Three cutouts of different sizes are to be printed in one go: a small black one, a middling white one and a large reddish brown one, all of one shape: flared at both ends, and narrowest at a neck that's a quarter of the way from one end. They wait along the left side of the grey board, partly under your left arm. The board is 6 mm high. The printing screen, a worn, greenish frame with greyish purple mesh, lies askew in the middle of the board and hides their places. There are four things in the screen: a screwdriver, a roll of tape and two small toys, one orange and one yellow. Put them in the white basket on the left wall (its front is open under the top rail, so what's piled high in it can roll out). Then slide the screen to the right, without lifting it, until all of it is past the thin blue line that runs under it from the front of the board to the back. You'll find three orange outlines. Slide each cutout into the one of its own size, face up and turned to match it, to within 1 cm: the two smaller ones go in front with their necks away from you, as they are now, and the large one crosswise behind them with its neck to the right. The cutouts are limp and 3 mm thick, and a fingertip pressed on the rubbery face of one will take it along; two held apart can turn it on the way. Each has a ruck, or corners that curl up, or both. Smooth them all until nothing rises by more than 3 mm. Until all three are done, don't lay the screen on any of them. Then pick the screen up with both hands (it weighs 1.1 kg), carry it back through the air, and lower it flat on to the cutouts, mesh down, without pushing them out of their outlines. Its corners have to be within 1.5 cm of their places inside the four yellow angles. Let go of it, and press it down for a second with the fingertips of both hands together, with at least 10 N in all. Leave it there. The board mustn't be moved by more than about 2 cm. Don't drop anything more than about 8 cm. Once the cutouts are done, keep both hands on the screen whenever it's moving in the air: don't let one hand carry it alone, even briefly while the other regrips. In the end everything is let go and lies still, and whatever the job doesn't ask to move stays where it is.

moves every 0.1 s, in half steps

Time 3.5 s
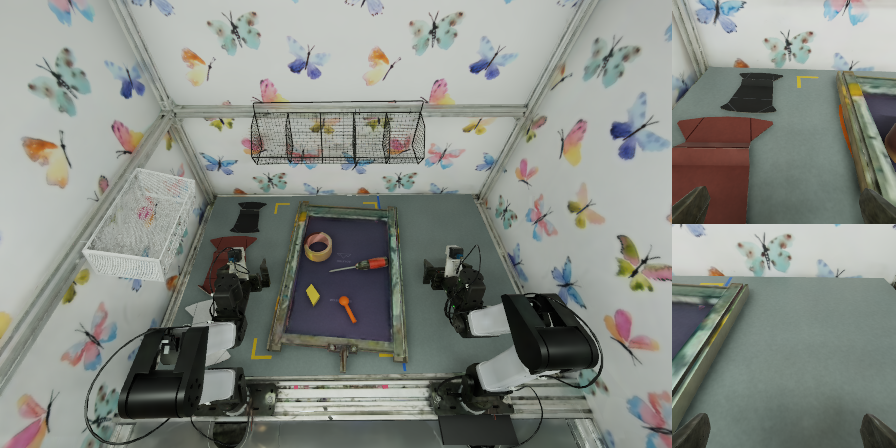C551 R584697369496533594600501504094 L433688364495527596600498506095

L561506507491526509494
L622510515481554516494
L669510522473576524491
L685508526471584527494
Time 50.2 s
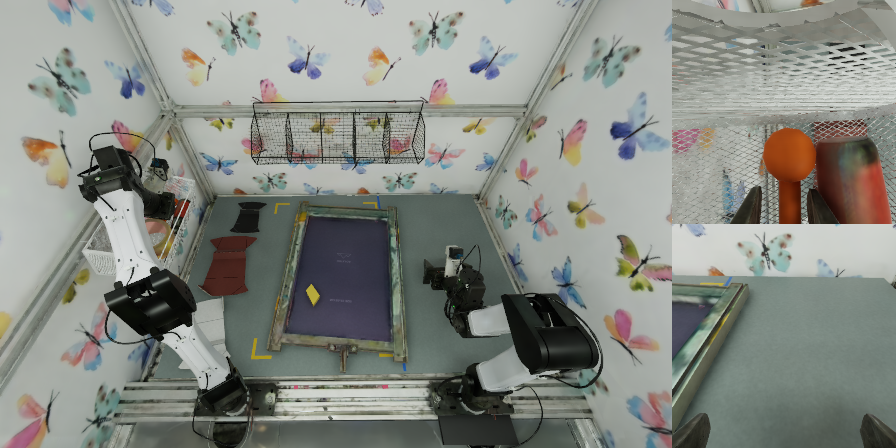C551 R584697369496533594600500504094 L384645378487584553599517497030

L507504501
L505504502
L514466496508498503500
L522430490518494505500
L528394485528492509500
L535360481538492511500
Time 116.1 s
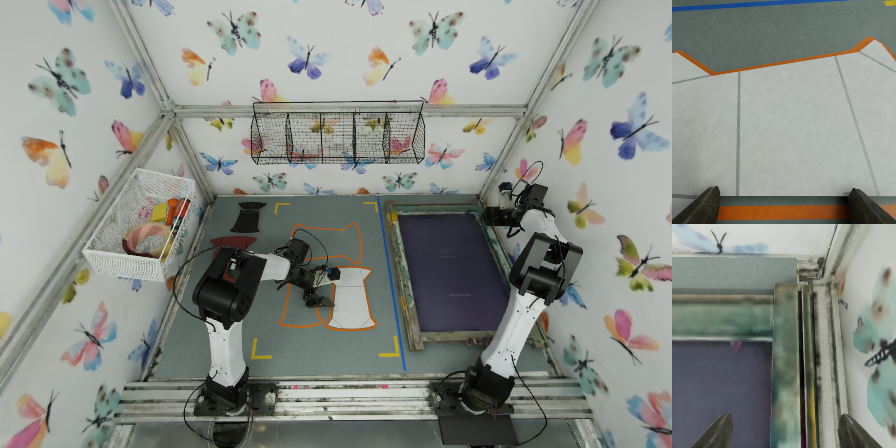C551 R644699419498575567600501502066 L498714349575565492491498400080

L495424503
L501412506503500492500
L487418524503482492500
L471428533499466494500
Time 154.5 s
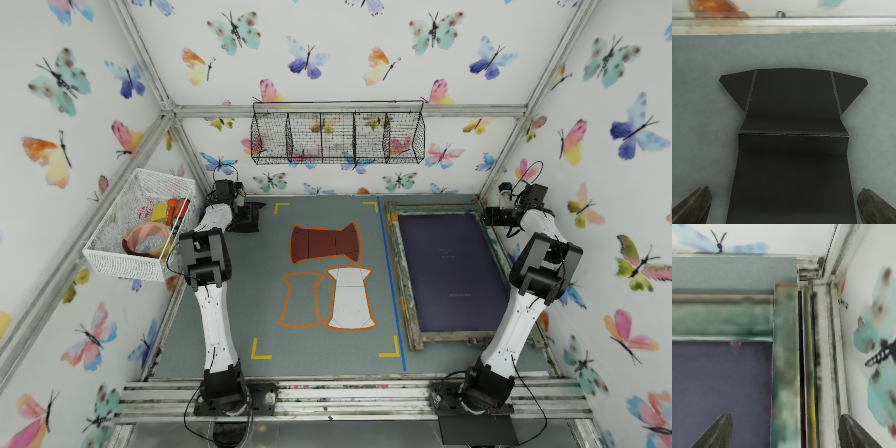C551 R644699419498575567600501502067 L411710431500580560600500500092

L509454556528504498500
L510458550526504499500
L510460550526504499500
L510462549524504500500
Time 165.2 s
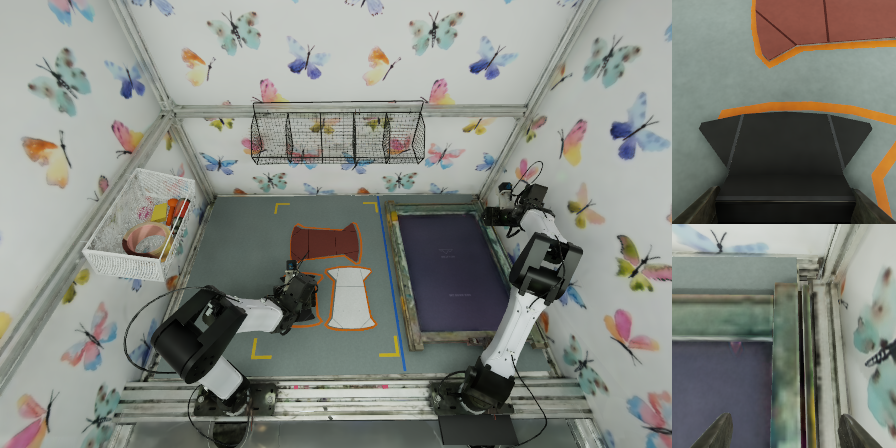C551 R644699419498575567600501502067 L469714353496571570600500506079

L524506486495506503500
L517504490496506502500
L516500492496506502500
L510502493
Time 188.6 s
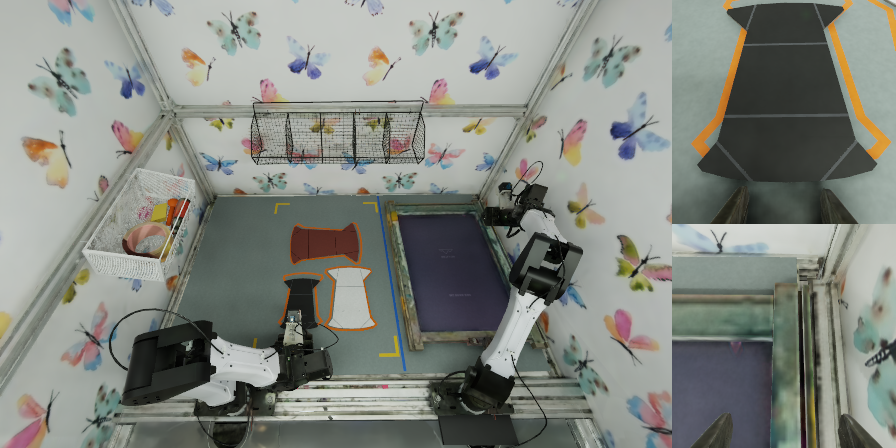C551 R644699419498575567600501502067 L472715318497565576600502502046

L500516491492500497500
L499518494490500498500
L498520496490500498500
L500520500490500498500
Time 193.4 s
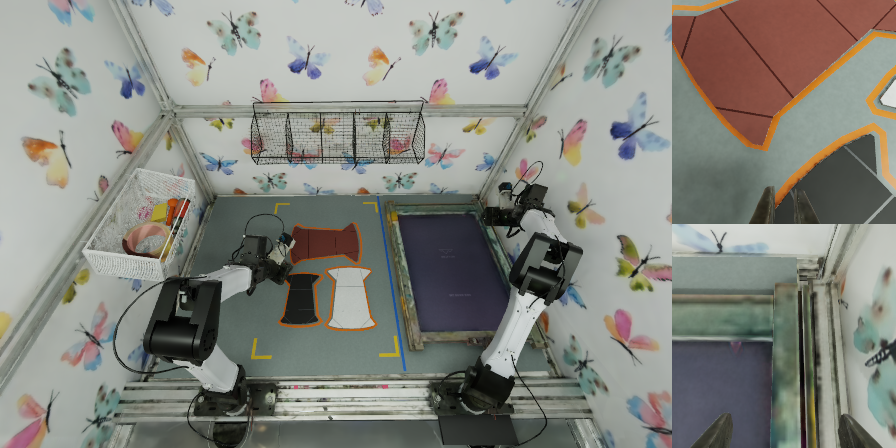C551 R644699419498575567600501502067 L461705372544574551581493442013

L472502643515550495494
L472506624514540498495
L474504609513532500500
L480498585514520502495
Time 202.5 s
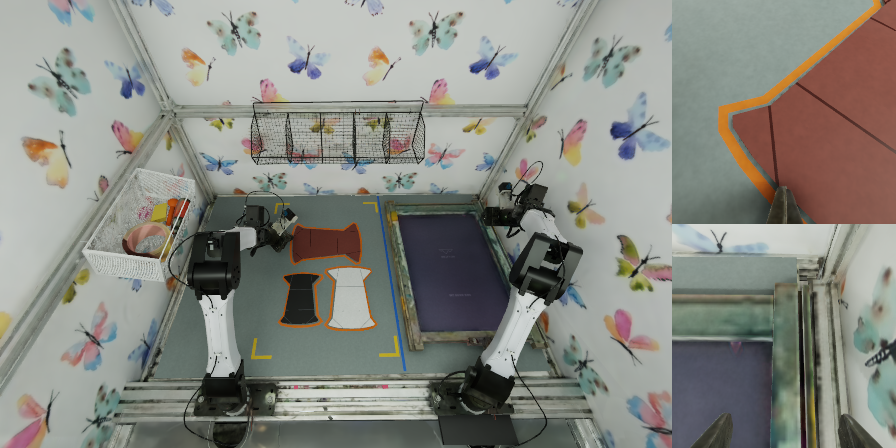C551 R644699419498575567600501502067 L459715406555568548566499425000

L496504502
L496504502
L496504502
L496504500
L494500496
L489498492
L483490488
L480482485
L477460484
L481438483
L485412487
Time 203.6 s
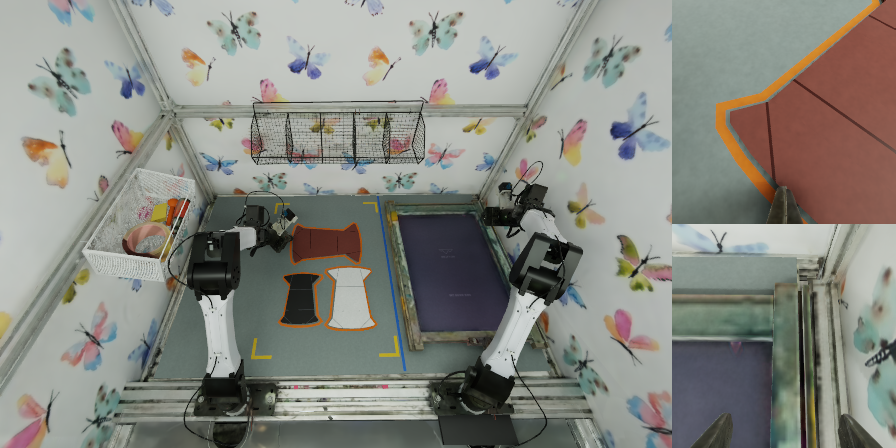C551 R644699419498575567600501502067 L459715404555570546566497425000

L491390495
L505378497509498500514
L521364501517494499506
L554360483522486499506
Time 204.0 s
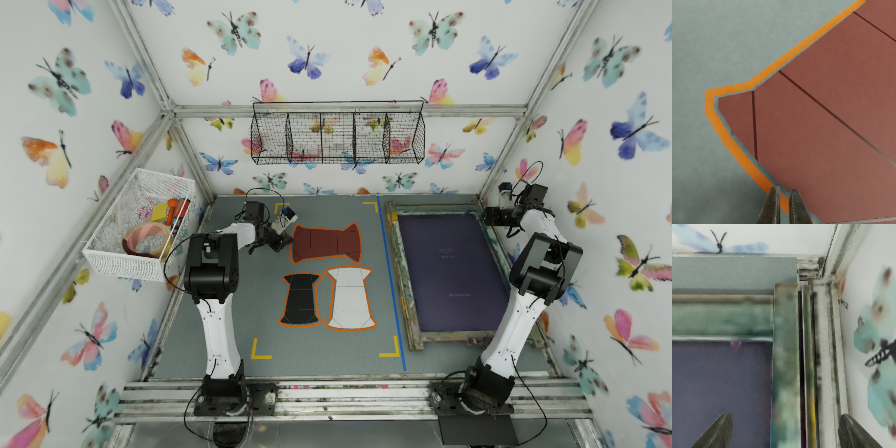C551 R644699419498575567600501502067 L460710400552574542568493427007

L587366464522478499500
L611386445519470498510
L618394449521462497508
L614404455522454496512
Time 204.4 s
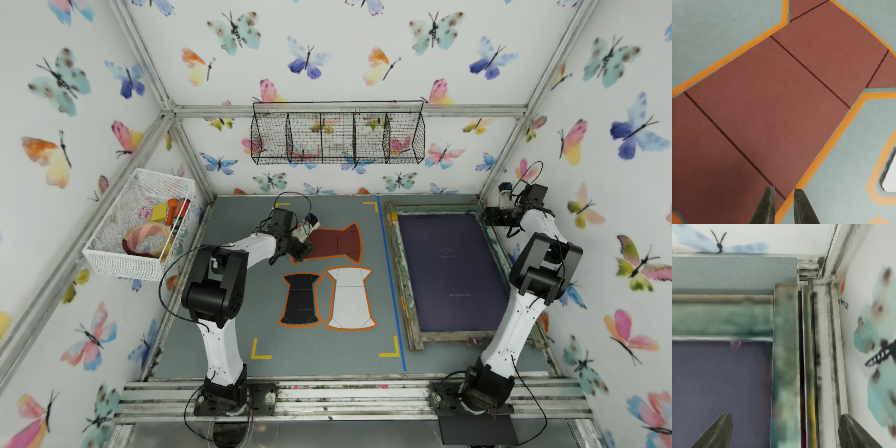C551 R644699419498575567600501502067 L481704385545578543574494433016

L612408461524450495508
L611412463525446493512
L610414461526444490508
L607414461525442488512
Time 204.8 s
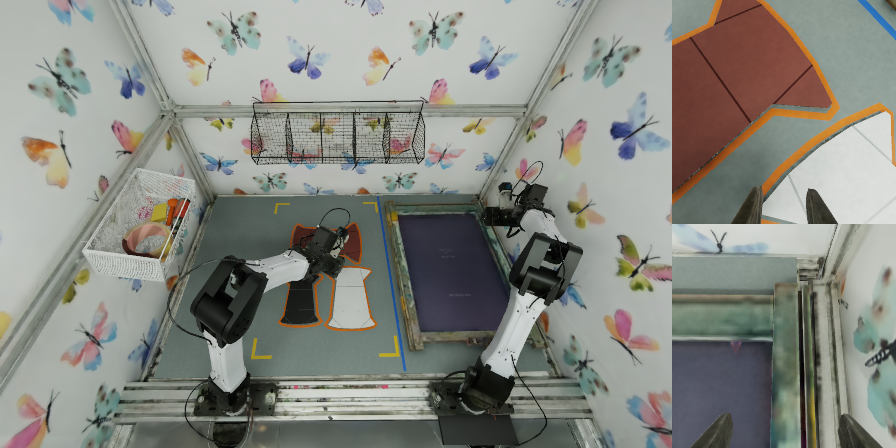C551 R644699419498575567600501502067 L503704371533580550584500445031

L608412458523442487508
L610412461520440486512
L613422462517440485508
L608446453512440488512
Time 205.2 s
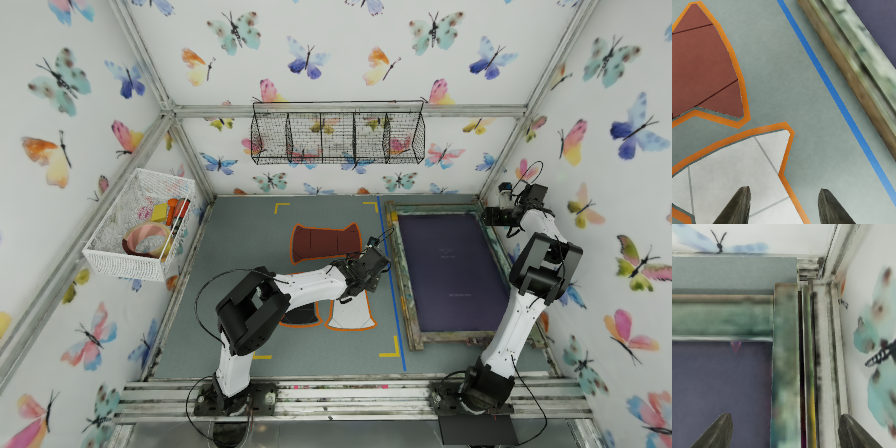C551 R644699419498575567600501502067 L527698359523577560593502462046

L600464444507440492508
L597468443508442494511
L594466442508444494508
L572468451506448495509
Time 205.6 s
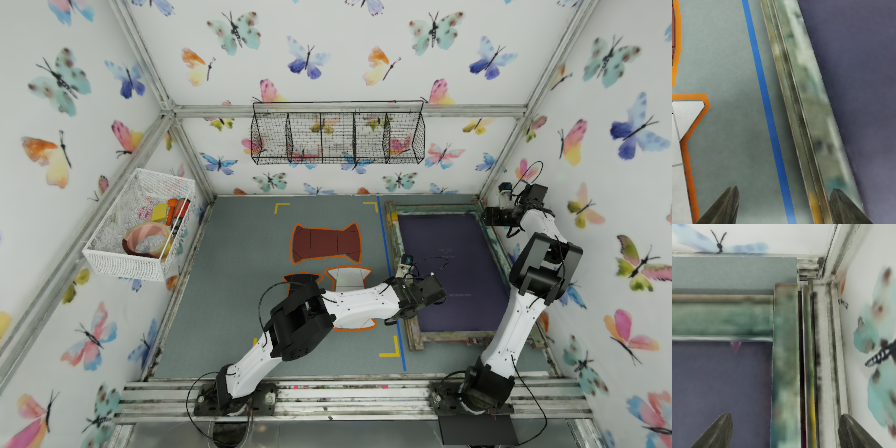C551 R644699419498575567600501502067 L550701345510576564598502482059

L551470458505452496506
L518470476504462498505
L498468492504468500500
L478462506504478500500
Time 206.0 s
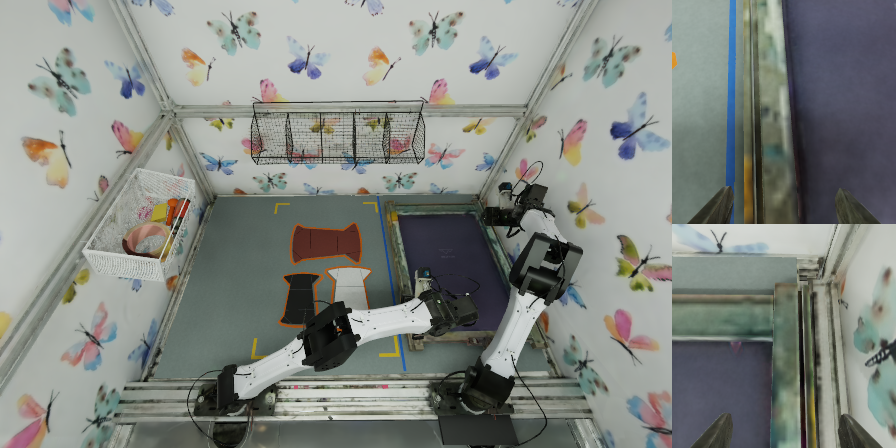C551 R644699419498575567600501502067 L559703338501576565600502497065

L480456514506484499500
L480454514505490497500
L491452518506494495500
L493454519507496492500
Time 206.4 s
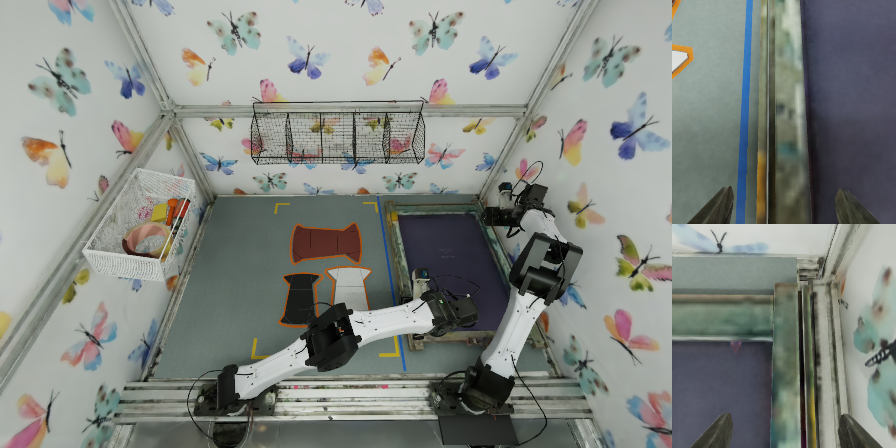C551 R644699419498575567600501502067 L557703338496576564600505500065

L497454517507496492500
L499456516506496490500
L500456513505498491500
L501458511505498491500
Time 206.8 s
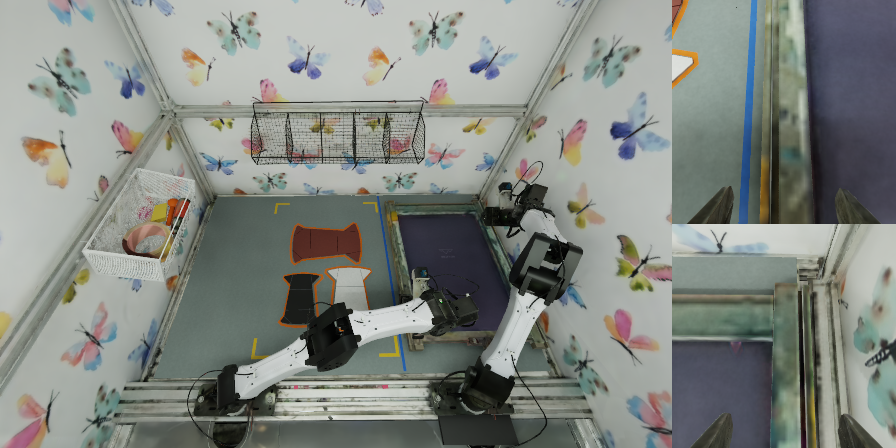C551 R644699419498575567600501502067 L557702339496575566600504502065

L502462508503498492500
L502472504501500493500
L503486501
hold
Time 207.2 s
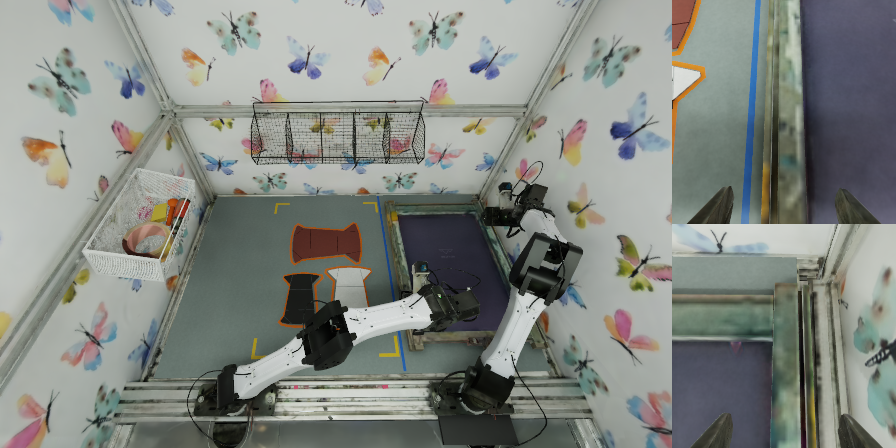C551 R644699419498575567600501502067 L557696340498574567600500502065

L499510498
L499514498
L499512498
L499512498
L499512498
L499512498
L499512498
L499512498
L499510498
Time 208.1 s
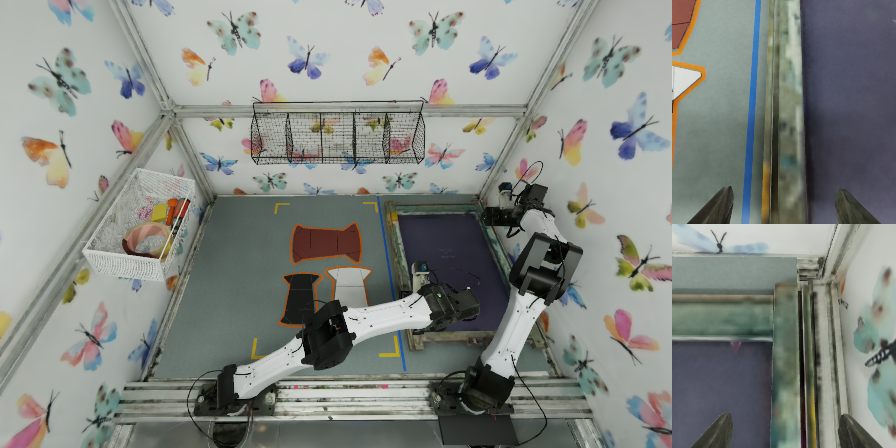C551 R644699419498575567600501502067 L557696340498575567600500502065

L499510498
L499508498
L502506499
L502504499
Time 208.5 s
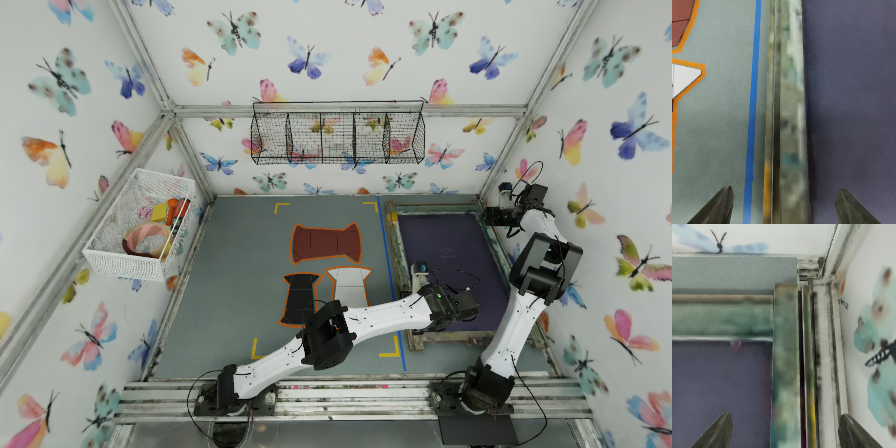C551 R644699419498575567600501502067 L557697340498575566600501502065

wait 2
R508514498 L503514505
R516526497 L503526512
R513542499 L503542512
R510558498 L500554509
R506572495 L502560504
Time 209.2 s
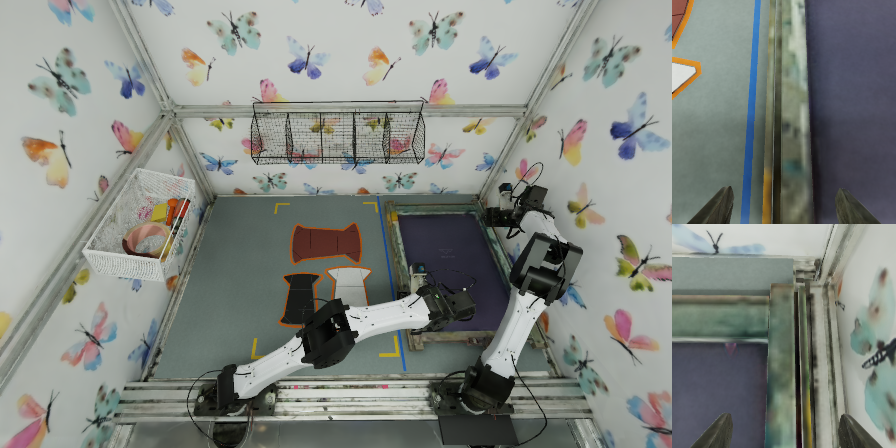C551 R645701419499574568600500501067 L556702341497575566600502502065

R505576496 L505556502
R504570498 L508548503
R504560500 L507548501
R506552499 L507542501
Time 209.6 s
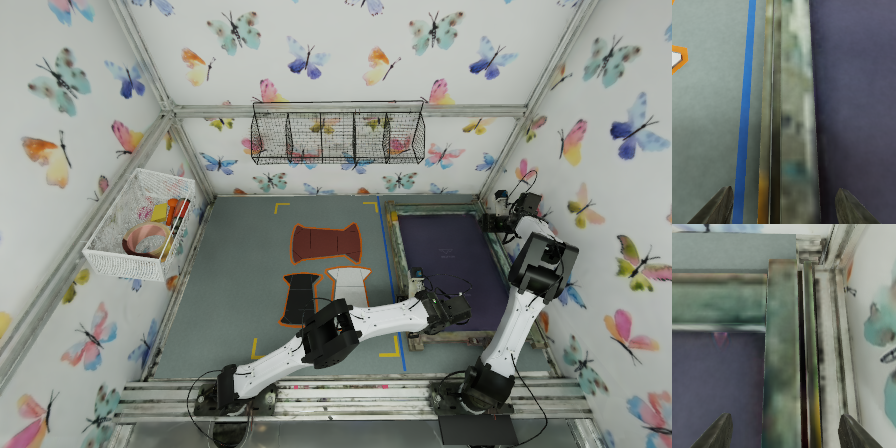C551 R645708419499574567600500502067 L556708341497575566600501502065

R504546498 L504538500
R503542496 L504530500
R505538496 L502524499
R502534495 L502520499
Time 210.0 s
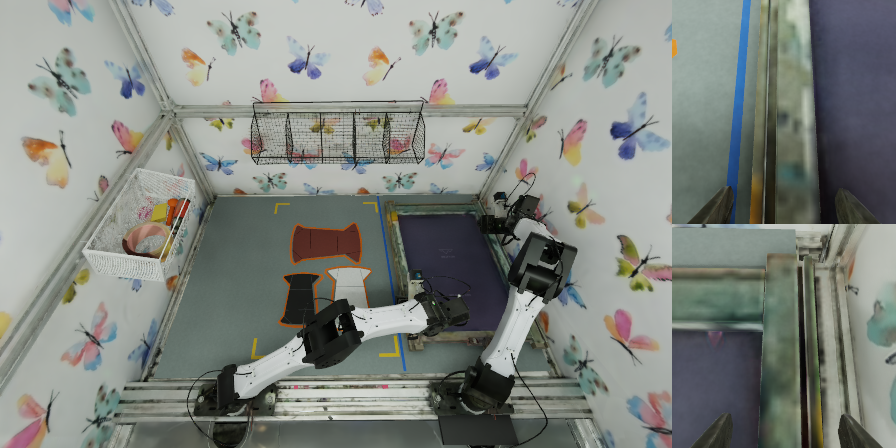C551 R645710419499574568600500502067 L557710341498575566600500502065

R502532495 L500518500
R503530492 L499516498
R501530493 L499518498
R501530493 L499516498
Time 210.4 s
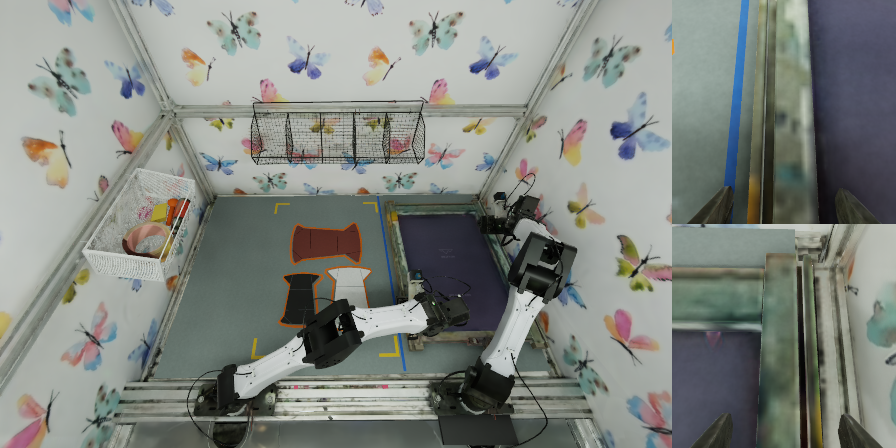C551 R646711419499574568600500502067 L557711342498575566600500502065

R501528493 L497516499
R500520496 L497510499
R499508498
hold
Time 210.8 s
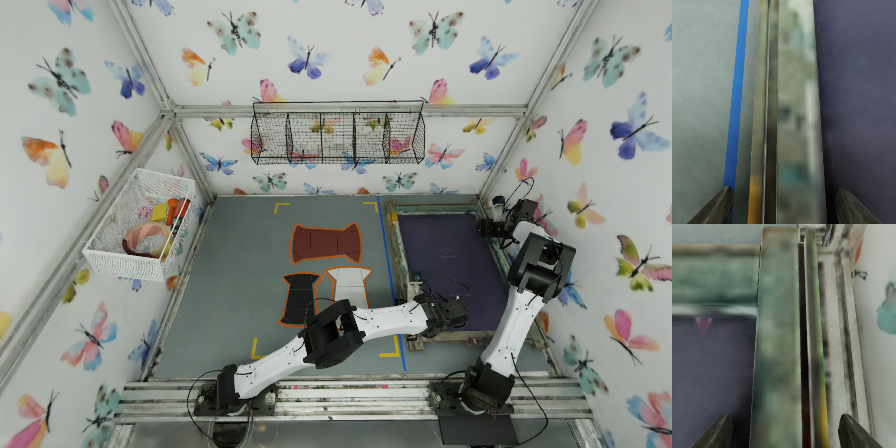C551 R646715418498575566600501502067 L556713341498575566600501502065

R499496503
R500496500
R500496500
R500496500
R500496500
R500496500
R500496500
hold
R500496500
R500496500500498500460 L502498499502498499460
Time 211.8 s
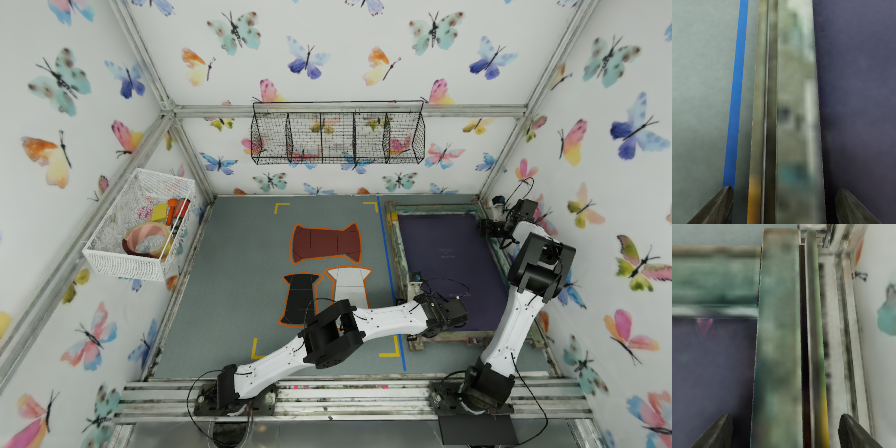C551 R646715418498575567600501502057 L557713341498575566600501502056

R500496500500500500460 L502498499502498499460
R500496500500500500460 L502498499502498499460
R498496501501498502463 L500498500502500499461
R496496500501498502463 L500498500501500502461
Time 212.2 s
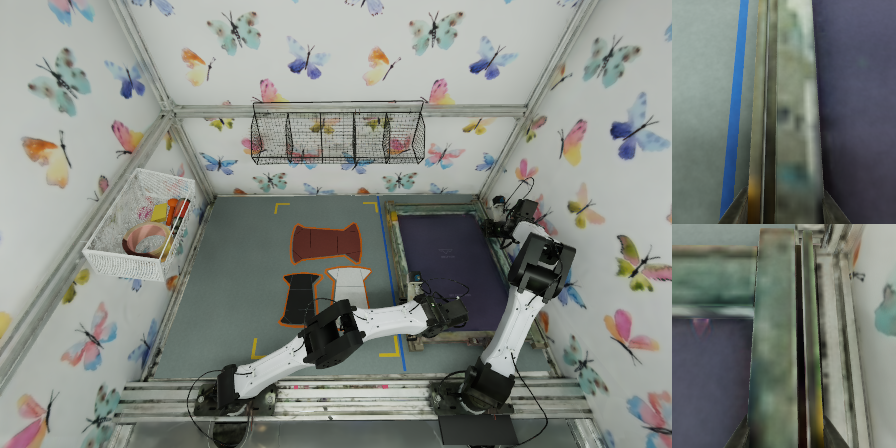C551 R646715418499575567600500502038 L557713341498575566600501502040

R498496501501498502463 L500498500501500502461
R496496502
R496496502
R496496502
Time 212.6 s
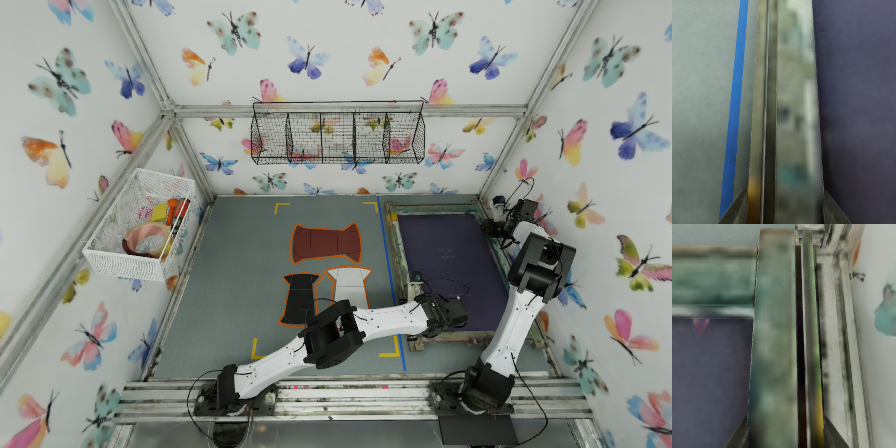C551 R646715418498575567600500502038 L557713341498575566600501502040

R496496502
R498496501
hold
R496498502
R496498502
R496498502
R498498501
R496496502
R496496502
hold
R498490505 L501492506
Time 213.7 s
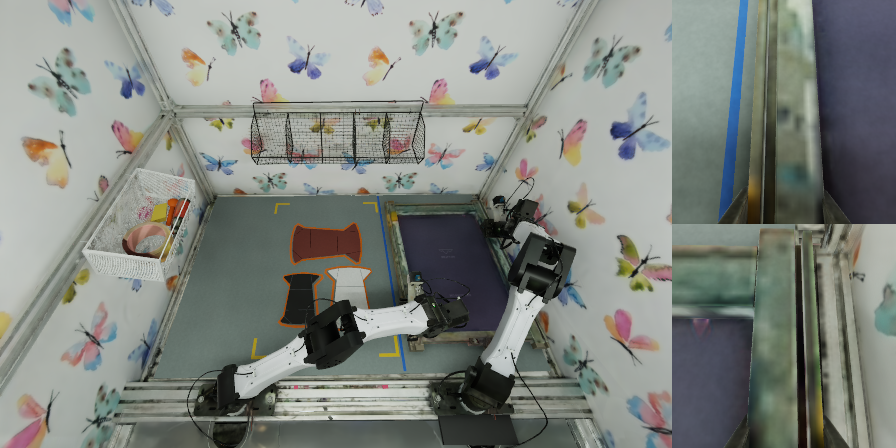C551 R646715418498575567600500502038 L557713341497575566600501503040

R498482510 L501486511
R497472517 L500476518
R495462522 L496464524
R494446520 L495448522
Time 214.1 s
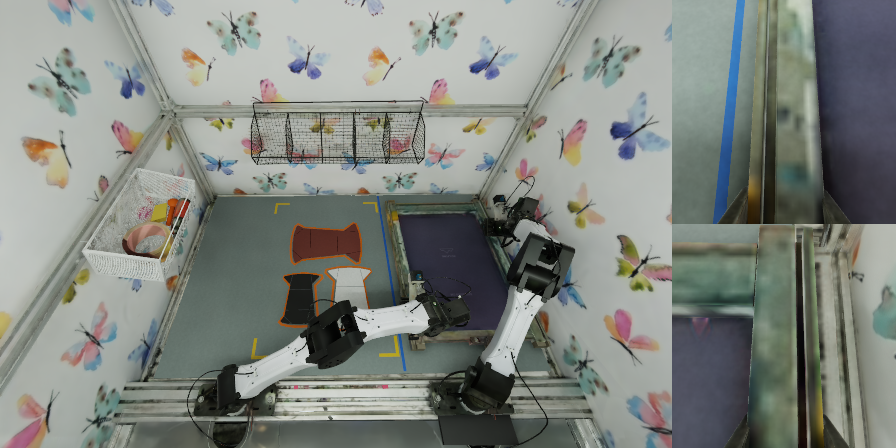C551 R647714419498576565600501502038 L558712342497575566600501503040

R496430515 L496434520
R495416513507500501490 L494422516
R496404515508500498490 L493418514
R490398516510500498490 L487420515
